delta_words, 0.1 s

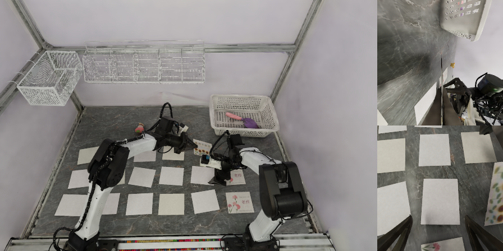R 111 839 402, -57 82 5, 9 0 100, 91. L 36 814 528, 89 45 2, 45 -89 2, 2. Camera 883, 1 78 63, 100 -1 0

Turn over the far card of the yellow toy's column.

R right 1 down 9 away 2 cw 2 open 1 L down 17 near 1 tipnear 1 tipleft 1 open 39
